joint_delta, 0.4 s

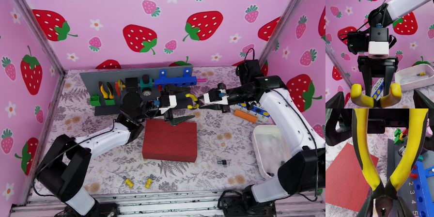R joints 7 89 84 -62 -56 -92, 318 -129 275, 16 85 -50, 89 10 44, 32. L joints -37 96 57 55 50 14, 287 -71 323, 4 -99 15, -90 -10 -42, 87. Camera -90 42 874, 55 -4 -84, -5 -100 1

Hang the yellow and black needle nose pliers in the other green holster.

R500500500500502500468 L484516526491473503501
